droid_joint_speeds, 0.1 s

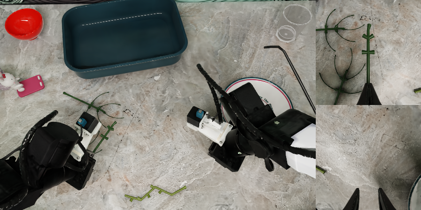R joints 31 79 43 -36 -10 -26, 220 -132 67, 18 31 -93, 85 -52 -1, 30. L joints -37 54 24 -27 -4 -6, 198 165 71, 47 -28 -84, -50 -86 0, 4. Camera 6 -7 716, 45 2 -89, 1 -100 -1

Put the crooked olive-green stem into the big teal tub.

[0.31, -0.30, -0.31, 0.29, 0.04, 0.32, 0.68, -0.03, 0.01, 0.01, 0.00, -0.02, -0.02, 1.00]
